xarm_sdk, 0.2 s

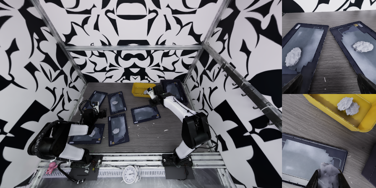R 399 -158 118, 43 22 -87, 49 -87 2, 32. L 374 295 52, 88 -3 -47, -4 -100 -2, 94. Camera -49 -55 801, 62 -1 -78, -1 -100 1
right.set_servo_cartesian([399.5, -158.2, 117.8, 179.0, -29.0, 29.6])
right.set_gripper_position(288)
left.set_servo_cartesian([373.9, 294.8, 52.0, -177.3, -62.0, -4.8])
left.set_gripper_position(850)

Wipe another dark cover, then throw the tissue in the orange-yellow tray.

right.set_servo_cartesian([450.1, -133.9, 124.4, 179.0, -34.2, 27.2])
right.set_gripper_position(0)
left.set_servo_cartesian([373.9, 294.7, 52.1, -177.2, -62.0, -4.9])
